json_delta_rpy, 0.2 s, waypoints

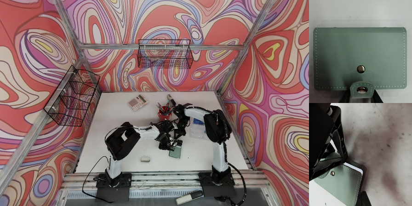R 249 -88 40, -46 30 -84, 87 -3 -49, 0. L 190 -37 18, -14 -42 -90, -96 26 2, 22. Camera -124 74 888, 63 -1 -77, -2 -100 1

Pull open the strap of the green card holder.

{"right": {"position": {"x": 0.3, "y": 0.2, "z": -0.1}, "rotation": {"roll": 0.0, "pitch": -0.1, "yaw": 0.0}, "grip": 0.01}, "left": {"position": {"x": -0.2, "y": 0.0, "z": 0.0}, "rotation": {"roll": 0.0, "pitch": -0.1, "yaw": 0.1}, "grip": 0.12}}
